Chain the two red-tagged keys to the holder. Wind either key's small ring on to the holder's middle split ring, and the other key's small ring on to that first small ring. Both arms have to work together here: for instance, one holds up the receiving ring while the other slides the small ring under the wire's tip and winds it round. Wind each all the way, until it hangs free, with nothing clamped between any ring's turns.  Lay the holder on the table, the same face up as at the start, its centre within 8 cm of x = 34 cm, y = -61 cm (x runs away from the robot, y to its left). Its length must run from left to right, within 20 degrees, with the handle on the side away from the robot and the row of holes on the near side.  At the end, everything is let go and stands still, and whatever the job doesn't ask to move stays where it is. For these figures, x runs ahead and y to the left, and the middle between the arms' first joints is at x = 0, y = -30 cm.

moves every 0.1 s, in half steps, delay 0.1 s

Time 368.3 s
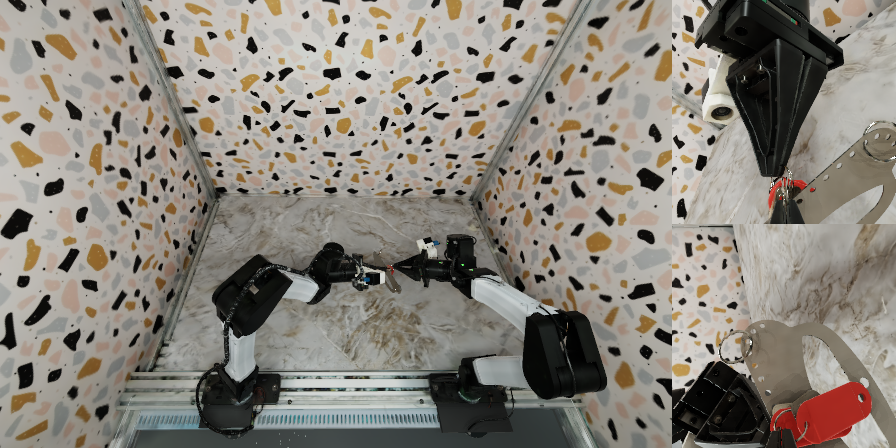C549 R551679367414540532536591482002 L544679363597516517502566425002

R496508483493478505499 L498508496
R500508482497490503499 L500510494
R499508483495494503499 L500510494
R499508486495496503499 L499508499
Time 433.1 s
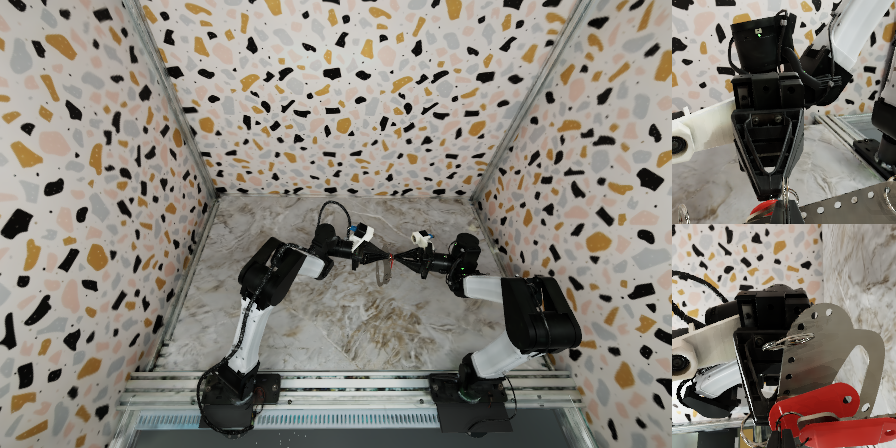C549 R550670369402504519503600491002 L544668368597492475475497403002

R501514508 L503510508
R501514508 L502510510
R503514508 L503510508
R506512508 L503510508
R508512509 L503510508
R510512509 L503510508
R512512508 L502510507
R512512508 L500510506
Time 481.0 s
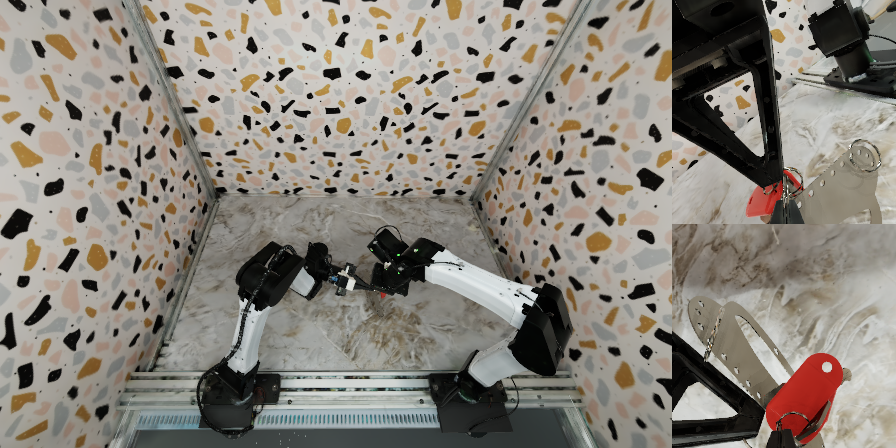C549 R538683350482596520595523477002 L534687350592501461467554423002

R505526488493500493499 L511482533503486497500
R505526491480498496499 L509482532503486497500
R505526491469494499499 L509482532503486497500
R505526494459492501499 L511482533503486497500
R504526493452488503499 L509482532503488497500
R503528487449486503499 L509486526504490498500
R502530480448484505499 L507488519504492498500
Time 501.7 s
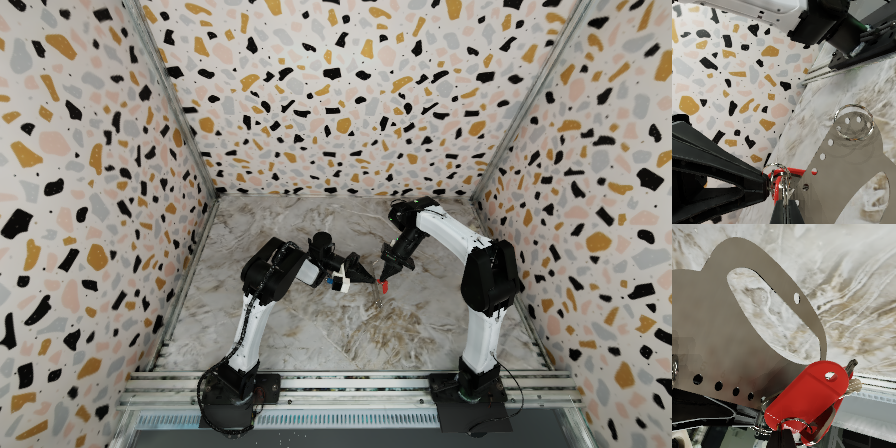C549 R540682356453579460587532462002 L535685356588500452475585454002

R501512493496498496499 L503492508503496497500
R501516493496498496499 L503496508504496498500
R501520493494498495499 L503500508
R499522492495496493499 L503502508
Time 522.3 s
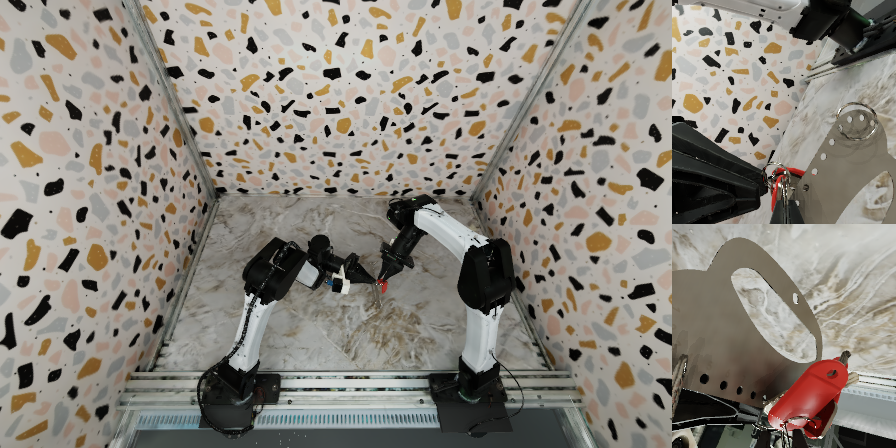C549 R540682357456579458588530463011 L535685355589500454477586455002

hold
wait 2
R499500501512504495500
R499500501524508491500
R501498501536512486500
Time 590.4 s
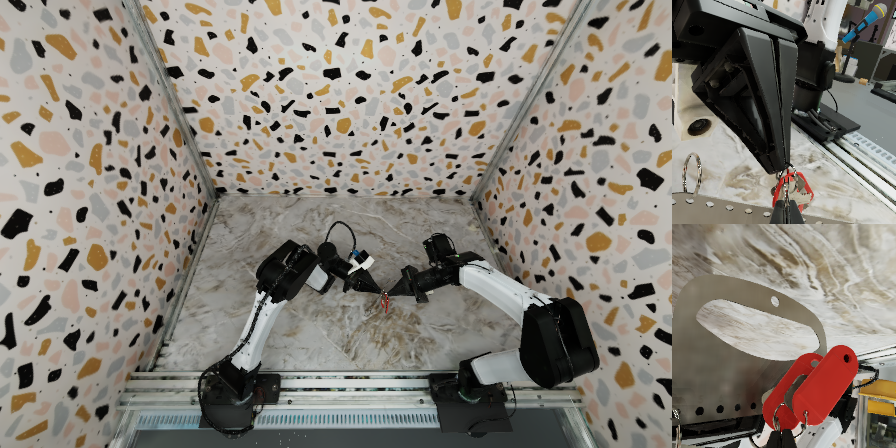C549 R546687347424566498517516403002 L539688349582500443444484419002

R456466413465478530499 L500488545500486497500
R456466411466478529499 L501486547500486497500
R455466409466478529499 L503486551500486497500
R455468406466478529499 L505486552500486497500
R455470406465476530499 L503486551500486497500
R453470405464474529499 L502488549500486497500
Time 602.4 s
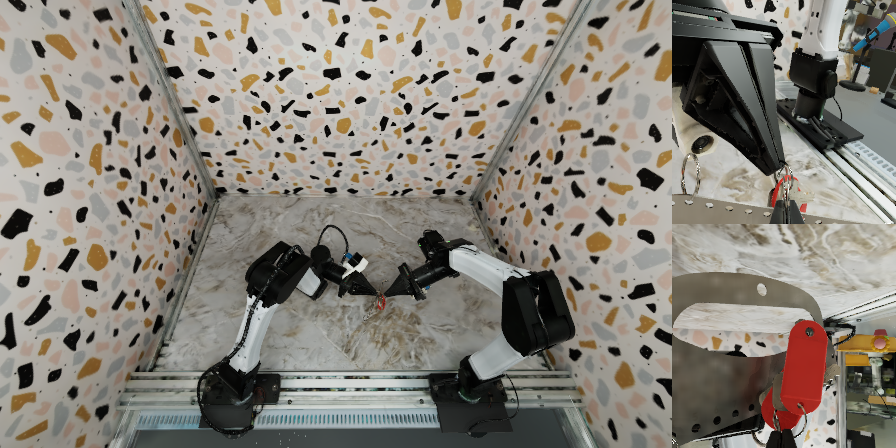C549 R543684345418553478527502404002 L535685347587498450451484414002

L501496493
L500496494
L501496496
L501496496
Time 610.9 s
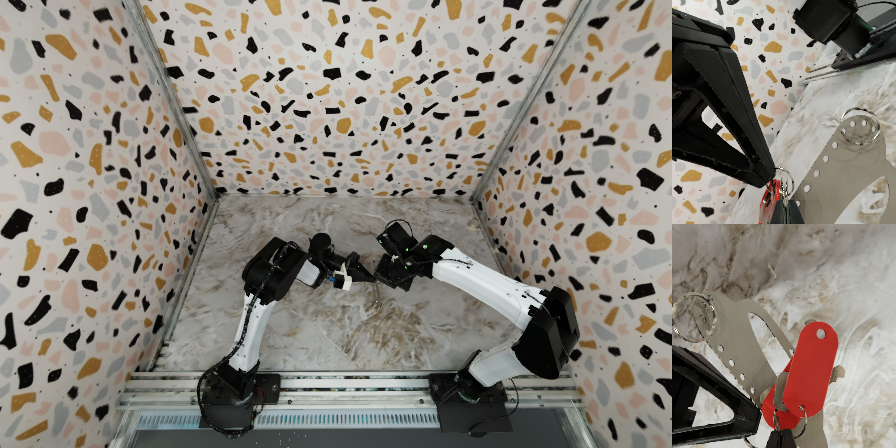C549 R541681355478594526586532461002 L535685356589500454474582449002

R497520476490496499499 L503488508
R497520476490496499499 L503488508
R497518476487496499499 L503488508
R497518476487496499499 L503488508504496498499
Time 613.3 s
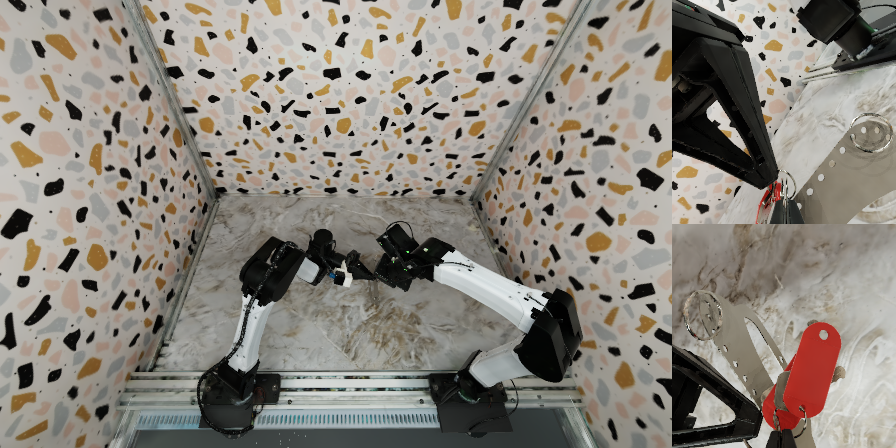C549 R541680356478592532586534461002 L535684357589500454472580446002

R496534459479492497499 L504492501507500495499
R496538459477492496499 L504498501
R497542458474492496499
R496544456473492495499 L504504498
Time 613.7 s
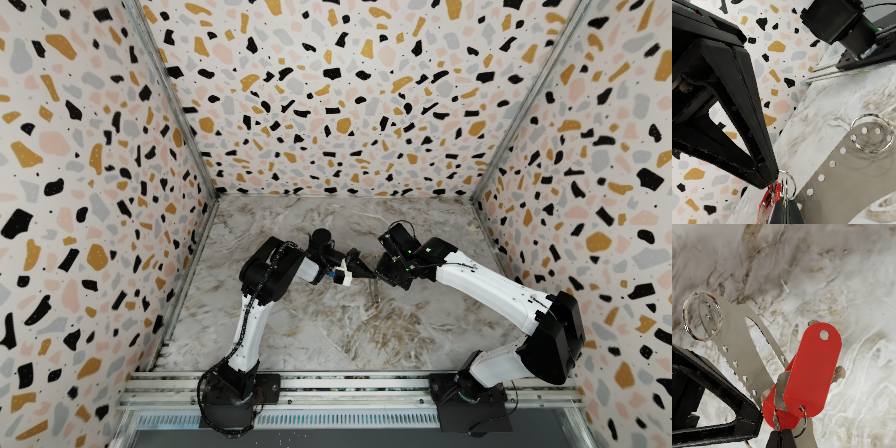C549 R540679357477591534585536462002 L535682358589500454473581448002

R496546456473492495499 L504506498
R496546456473492495499 L504506498
R496546456473492495499 L504506498
R497548455473492495499 L504504501
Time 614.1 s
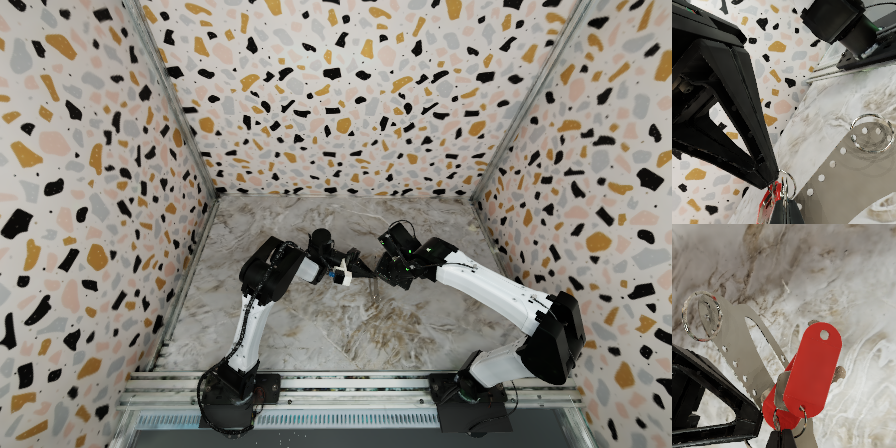C549 R540678357477591534585536462002 L535682358589500454474582448002

R497550452473492495499 L504502501
R497552449473492495499 L504502504
R497554446473492495499 L505502507
R495554445471492493499 L504504504
R497556444468492493499 L503506503
R495560442468490493499 L503508503
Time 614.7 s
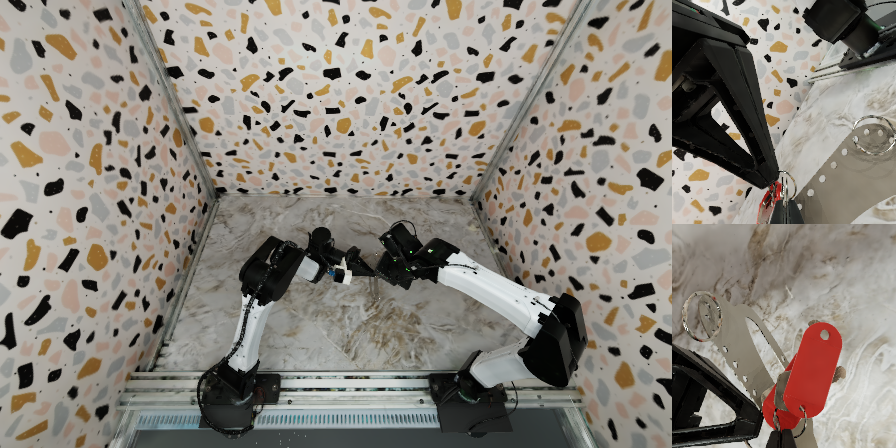C549 R541678358477590537584538462002 L535681359589500454474582449002

R495560442467490492499 L504508501
R495560442467490492499 L504508501
R496560441466490494499 L504508501
R498560442466490494499 L504508501
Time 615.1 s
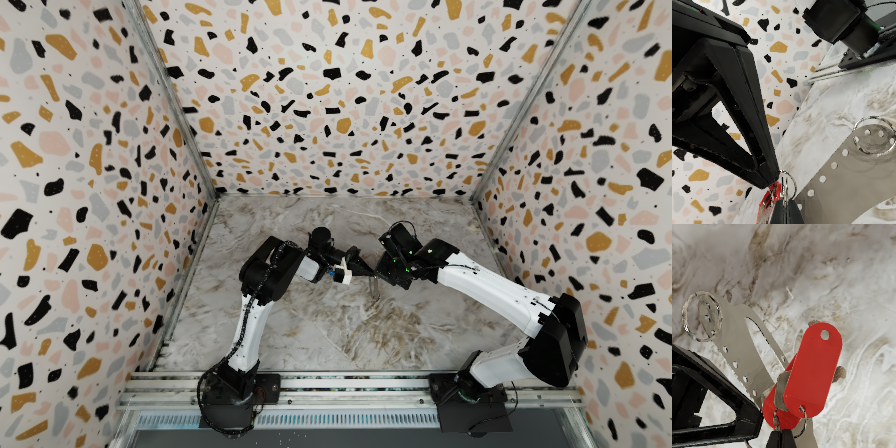C549 R540677358477590537584538462002 L535681359589500454474582449002

R498560442466490494499 L504508501
R496560441466490494499 L504508501
R496560441466490494499 L504508501
R496560441466490494499 L504508504
R496562438466490494499 L505506507
R496564435466490494499 L506504508
R497566431466488494499 L505504510
R497568431464488492499 L506506508
R497570431463488491499 L507508507
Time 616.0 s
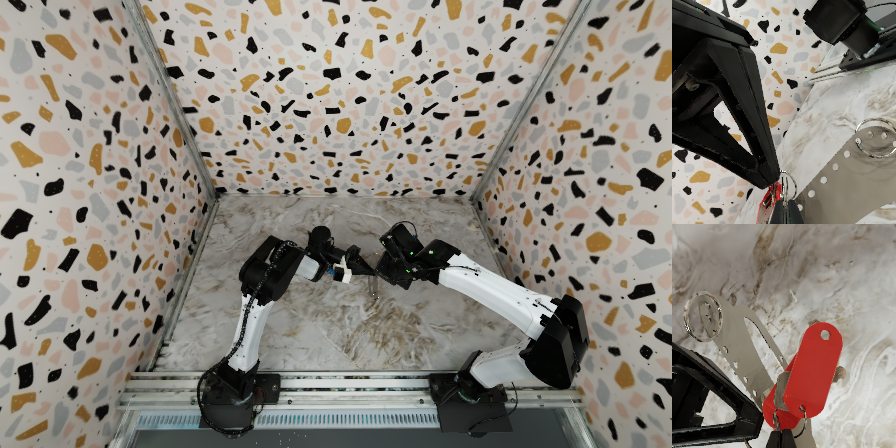C549 R540677358476589539583540462002 L535680359588500453474582450002

R497570431461488490499 L507510507
R499570429461486490499 L507510507
R499570429460486491499 L507510507
R499568429460486491499 L507510507
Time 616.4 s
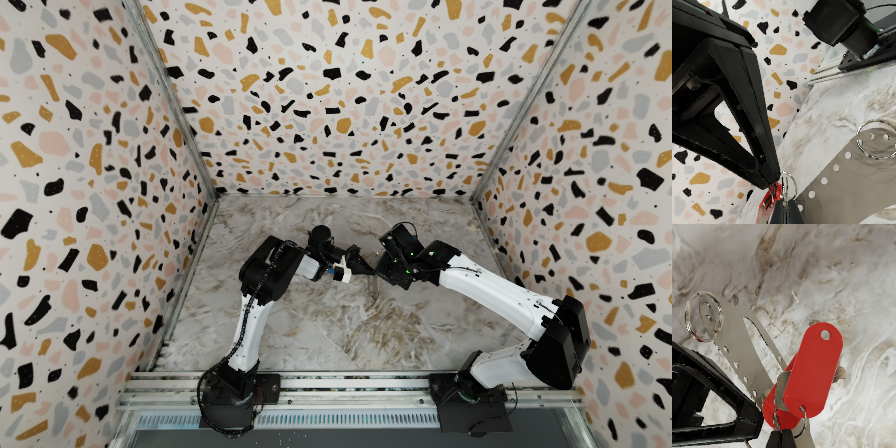C549 R540677358476588540583540462002 L535680359588500453474583450002

R499570429460486491499 L507510507
R499570429460486491499 L507512507
R499570429460486491499 L507512507
R499570429460486491499 L507512507
R498570426460486491499 L508510509
R497572425460486491499 L508508512
R498574424460486491499 L507506514
R498576421460486491499 L508506515
R498576421458486490499 L509506514
R499576419458486490499 L509506514496496502500
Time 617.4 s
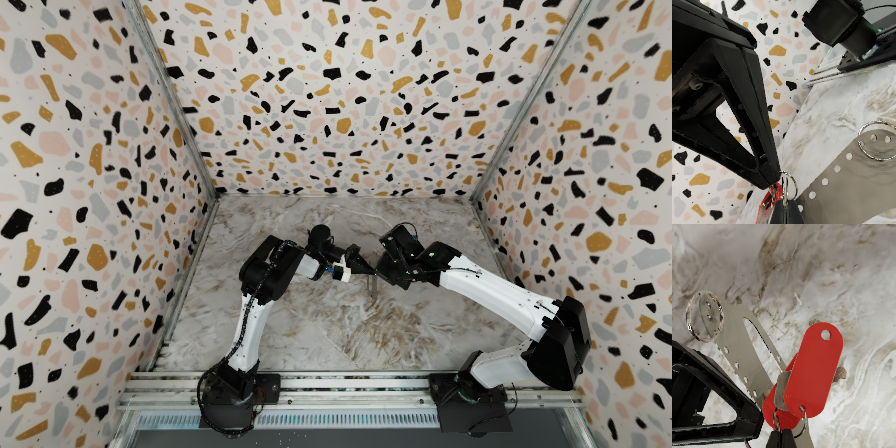C549 R540676358475587542583542462002 L535680360588500452473583451002

R499574419457486488499 L509508514496494502500
R499574419457486488499 L509510514496494502500
R499576419455484490499 L509510514496492502500
R499576419455484490499 L509510514496492502500
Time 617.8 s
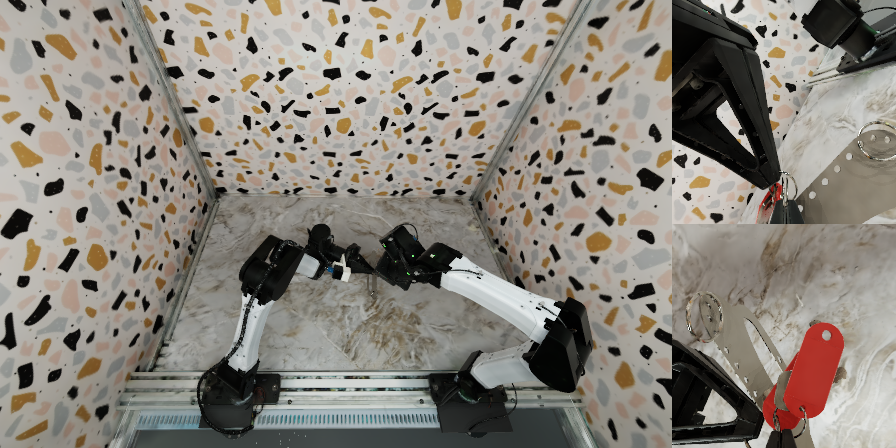C549 R540676358475587543583542462002 L535679360587500451473583451002

R499576419455484490499 L509510514496492502500
R499574419455484490499 L509510514495492503500
R499574419455484490499 L509510514495492503500
R499574419455484490499 L509510514495492503500
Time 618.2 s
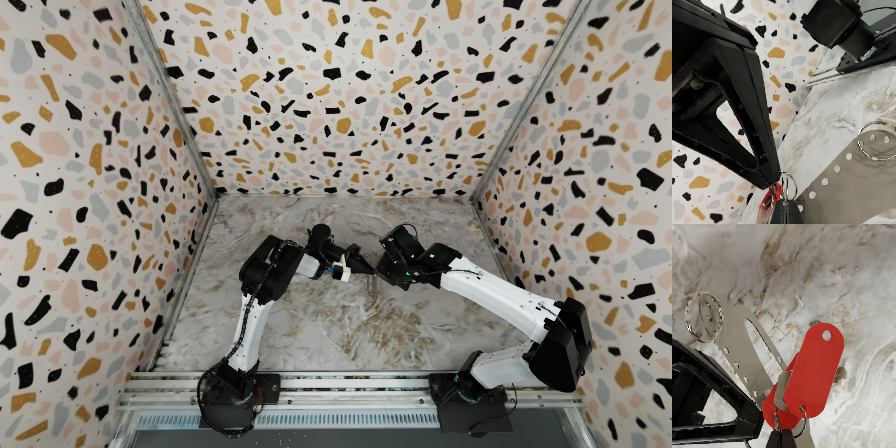C549 R540676358475587543583542462002 L535679360587500451473583451002

R499572419455484490499 L509508514496492502500
R499572419455484490499 L511504512496492502500
R499572419455484490499 L509504514496492502500
R499572419455484490499 L509504514496492502500
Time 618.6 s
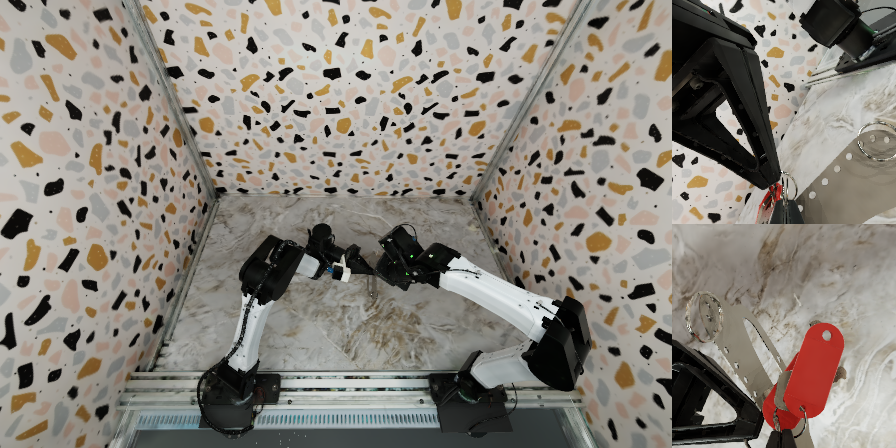C549 R540677358476587542583541462002 L535680360587500451472583451002

R498574418455484490499 L511502515496492502500
R499576416455484490499 L510500516496492502500
R499576414455484490499 L510498519496492502500
R499578411455484490499 L510496522496492502500
R499580411455484490499 L511496521496492502500
R499580411454484489499 L510498519496492502500
R497580409453482490499 L508502518495492503500
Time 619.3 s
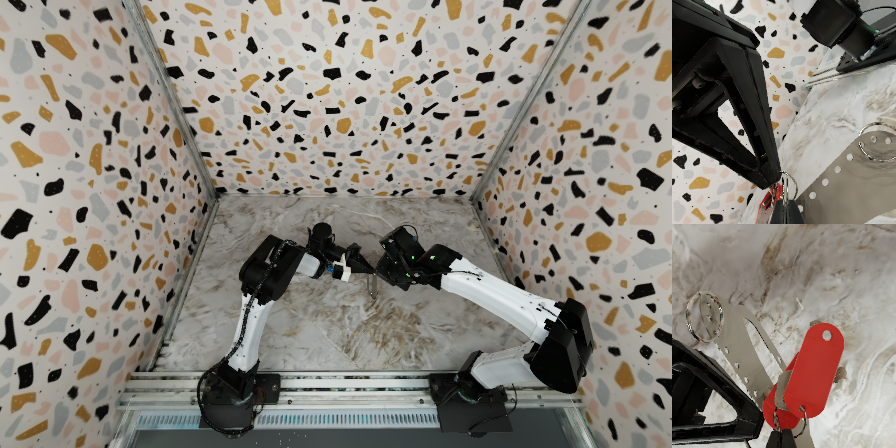C549 R540676359476586545582543462002 L535679360587500451473583452002

R497580409451482489499 L508504518495492503500
R497580409451482489499 L508504518495492503500
R496580408451482489499 L508502518496492502500
R497578407450482490499 L507502517496492502500
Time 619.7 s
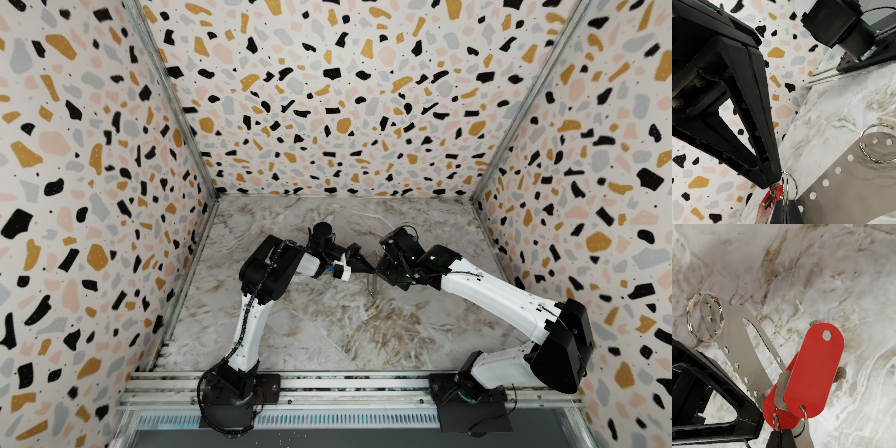C549 R540677359476586545582543462002 L535679360587500451472583451002

R497578407450480490499 L507502517496492502500
R497578407450480490499 L508502515496492502500
R497578407450480490499 L508502515496492502500
R496580405450480490499 L508500518496492502499
R495582403450480490499 L508498521496492502500
R497584401450480490499 L507496522496492502500
R497584398450480490499 L509496524497492500500
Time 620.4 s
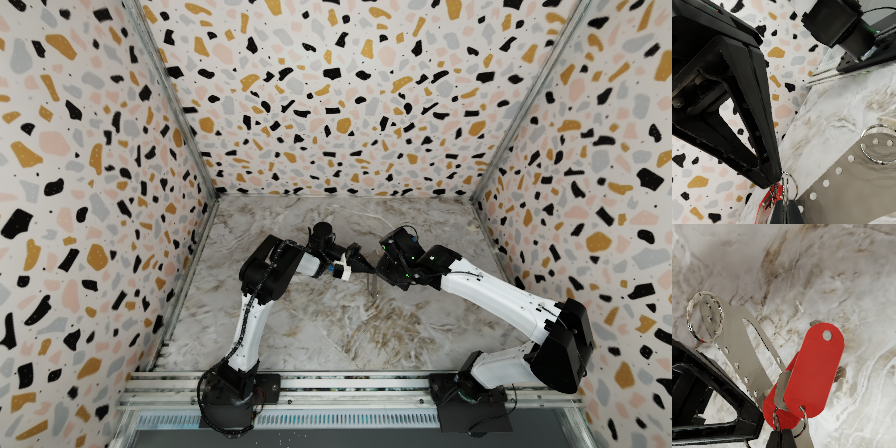C549 R540676359476586546582543462002 L535679361587500451472583451002

R495586397448480489499 L507496522497492500500
R496588395447480488499 L508498521497492500500
R496588395445478489499 L507500519497492500500
R496590395444478488499 L507500519500492500500
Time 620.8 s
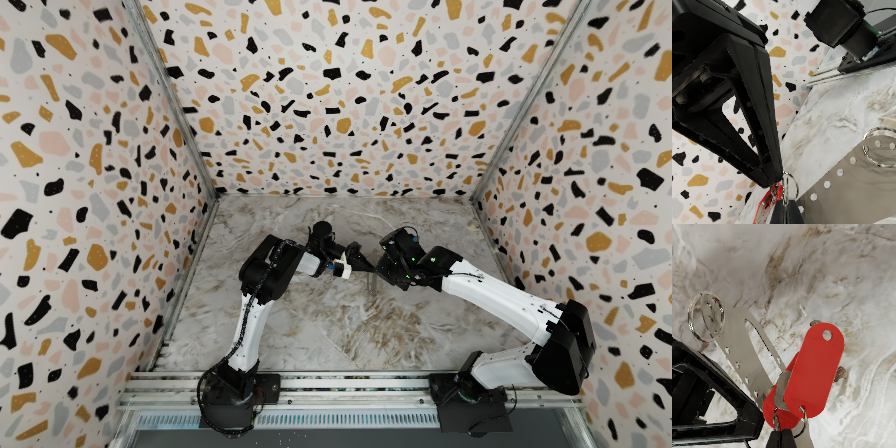C549 R540676360476584548581545462002 L535679361587500451472582450002

R496590395444478488499 L507500519500492500500
R498590394444478488499 L508502518500492500499
R498590394444478488499 L508502518500492500499
R498590394444478488499 L508502518499492501500
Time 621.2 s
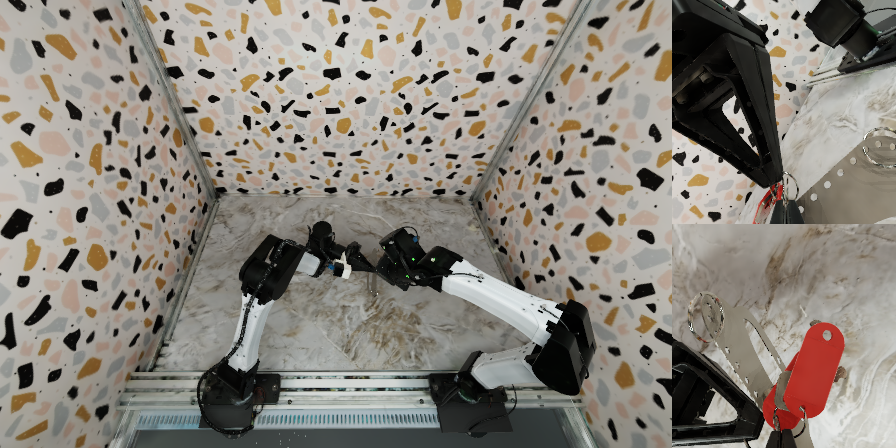C549 R540676360476584548581545462002 L535679361587500451472582450002

R498590394444478488499 L508500518497492500499
R498588394444478488499 L508500518497492500500
R496586393443478489499 L508498518497492500499
R496586393443478489499 L508498518497492500499
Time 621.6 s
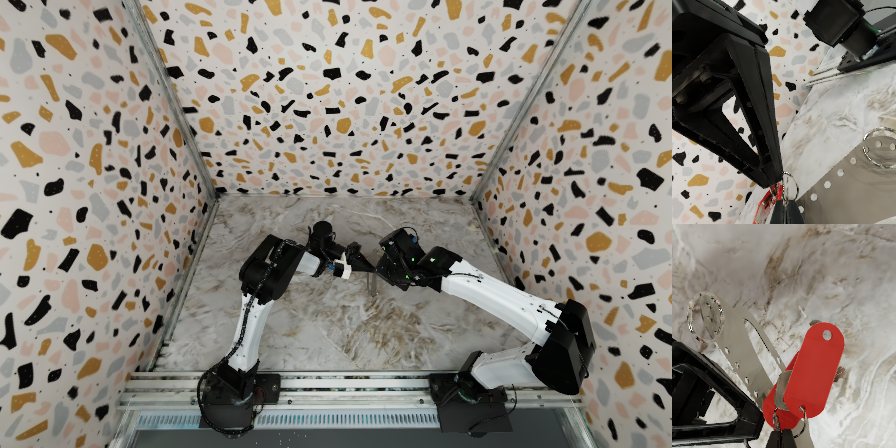C549 R540676360476584548581544462002 L535679361587500451472582450002

R496588395433470489499 L508498518500492500499
R495588397420464488499 L508498518500492500500
R495590397410458487499 L508500518500492500499
R496592395403454489499 L510500516500492500500
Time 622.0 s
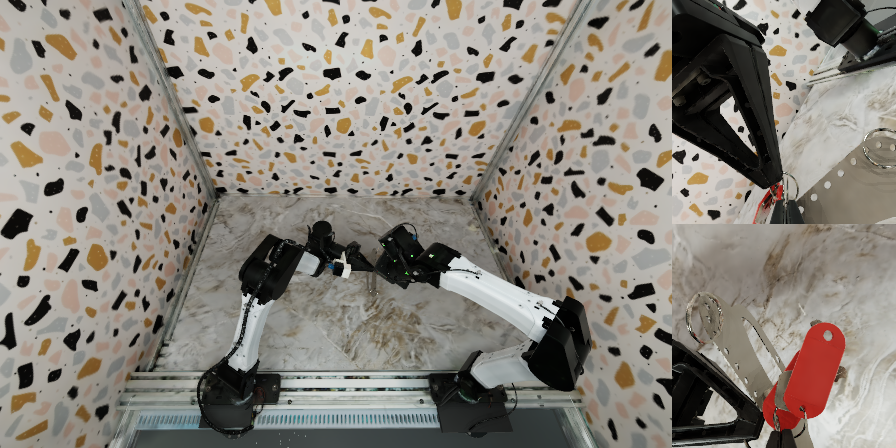C549 R540676361476587544583542462002 L535679362587500451472581449002

R499590390400454489499 L512500511501494499499
R502588387399456488499 L515496508505496497499
R502588387399458488499 L516494506507496495499
R502586387397462489499 L516492506510496495499
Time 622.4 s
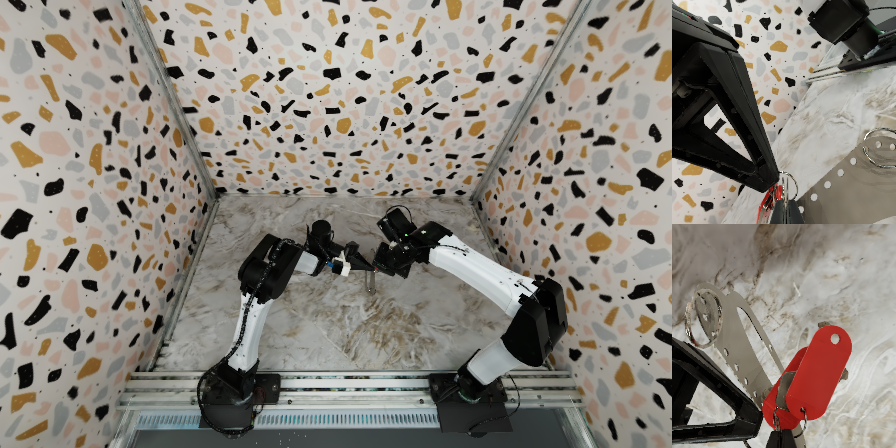C549 R539677362475594523588532466002 L534680363588500453470578445002

R502582387398466495499 L514486505512496492499
R502578387399472499499 L516482503515496492499
R502572387412478500499 L516476503516496490499
R499568387425482498499 L516474503518496489499
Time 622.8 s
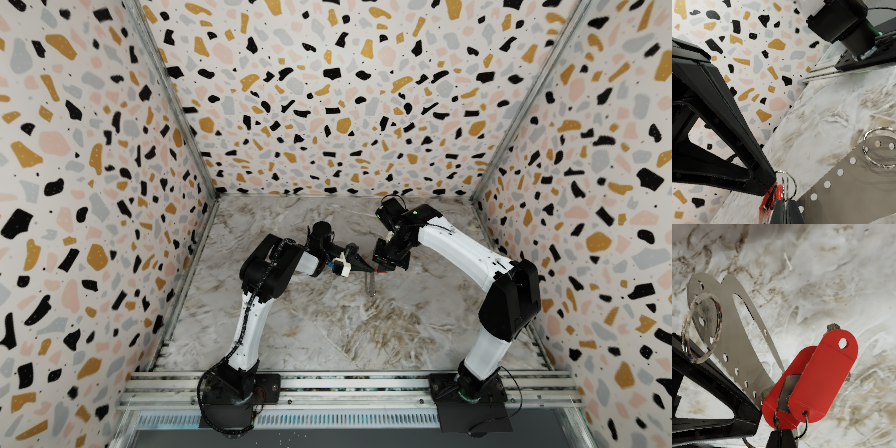C549 R539679363473596500592526469002 L534682363588500452469576442002

R499564387434486493499 L514472505519496490499
R498564391439486491499 L512470508521494489499
R495564394440486492499 L512470511521494489499
R495564394440486492499 L511470512521494489499
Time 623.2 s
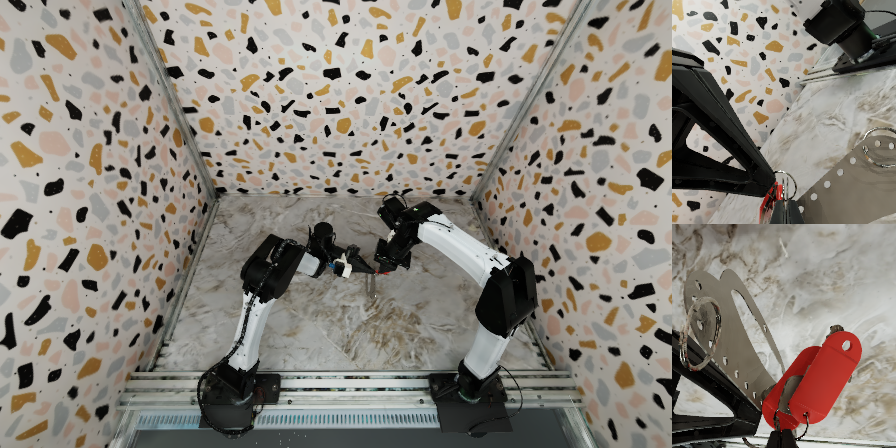C549 R540680362472596496592525470002 L535683362587500451468575443002

R495564394440488492499 L511470512521494489499
R494562396440488492499 L511470512519494490499
R494562396440488492499 L511470512518494489499
R494562396440488492499 L511468512518494489499
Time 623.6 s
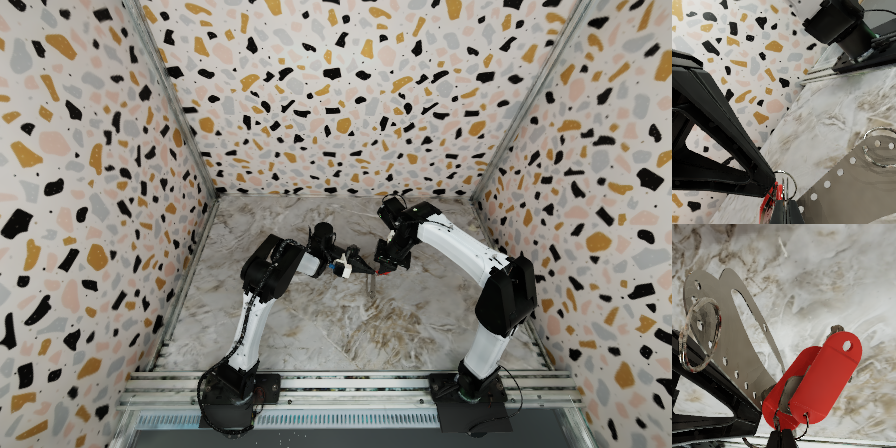C549 R540680362472596495592525470002 L535683362587500451468576443002

R495562397442488494499 L511466512519494490499
R495560397442488494499 L511466512521492489499
R495562397442488494499 L509468514521492489499
R494562396451490489499 L509468514521492489499
R494562396464492484499 L509466514521492489499
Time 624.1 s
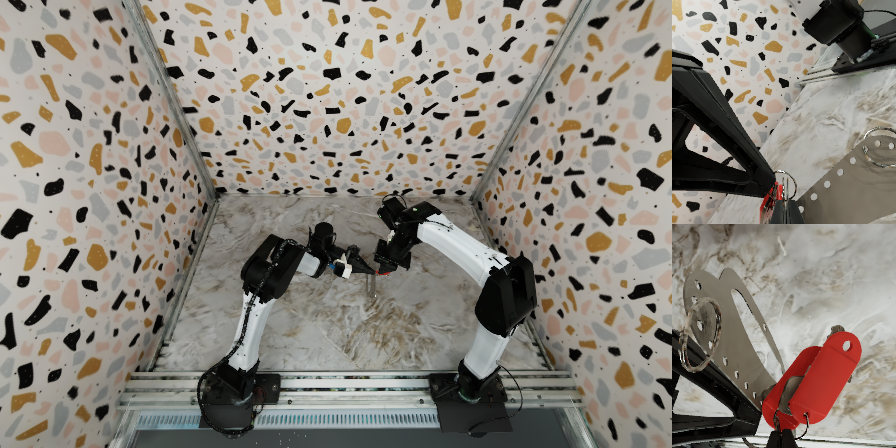C549 R540680362472596495592525470002 L535683362587500451468575443002

R494562396473494482499 L509466514519492490499
R492560397482496478499 L508466515518492489499
R491560399485496478499 L507466517516492490499
R490560400485498478499 L505466518516492490499
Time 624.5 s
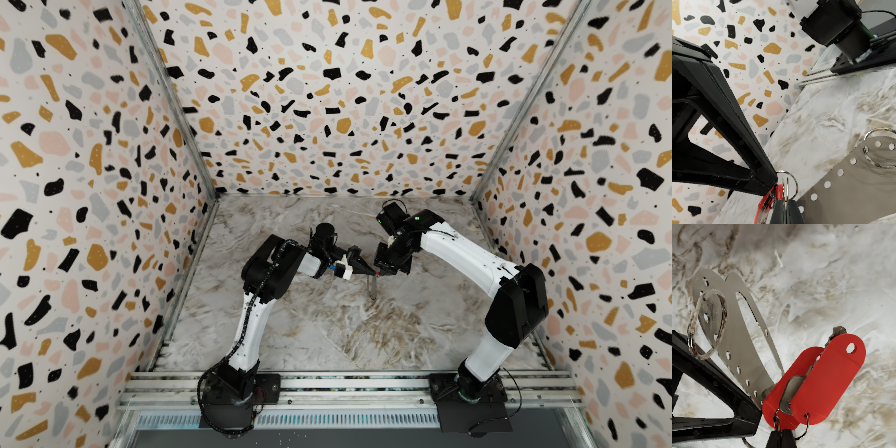C549 R540680360476597508592525470002 L535683361587500450468577444002

R490560400485498478499 L505468518515492492499
R491560399483498480499 L505470518512490492499
R492564397483496480499 L505470518511490494499
R492564397482496481499 L504470520511492494499
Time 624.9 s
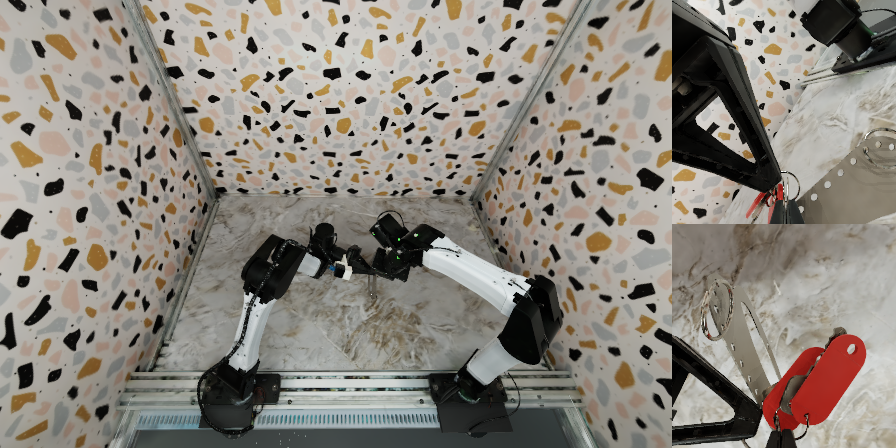C549 R540679360486595528592523470002 L535683361587500450469579447002

R491566396482496481499 L504472520507490495499
R489566397483494483499 L504474520505490497499
R490566400471492488499 L504474520505490497499
R490568403461488492499 L503476521504490498499
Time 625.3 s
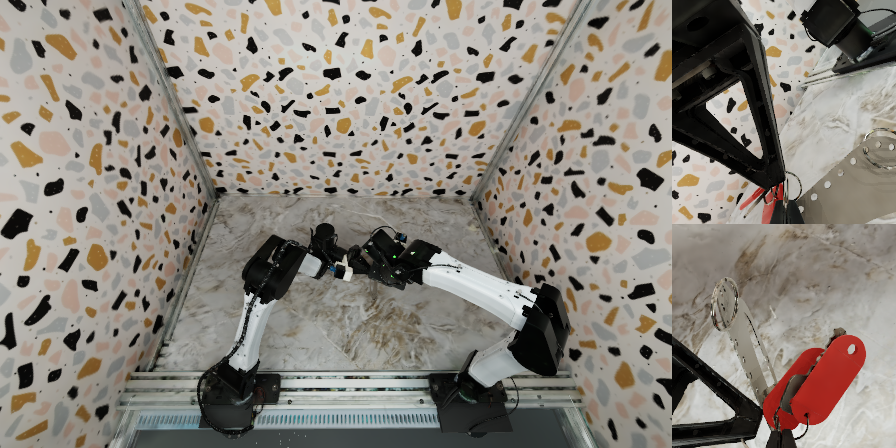C549 R540679358496588547593521468002 L536682360586500449470581449002

R487568406453486496499 L501476523503490497499
R487568406452484497499 L501476523503490497499
R487568406449484497499 L500476524501490499499
R487570406449482497499 L500478524501490499499
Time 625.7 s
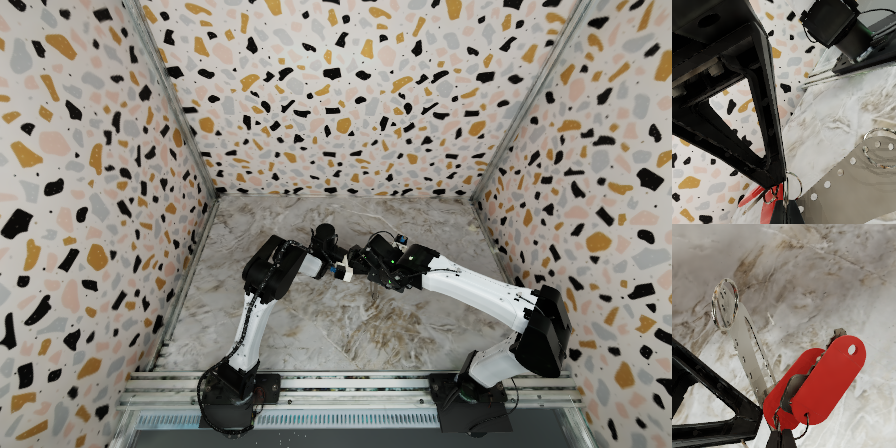C549 R540679358497587549592521467002 L536682360586500449470581450002

R487572406449482497499 L501480523501490499499
R487572406449482497499 L501480523501490499499
R487572406447482496499 L500480524501490499499
R487572406447482496499 L501482523501490499499
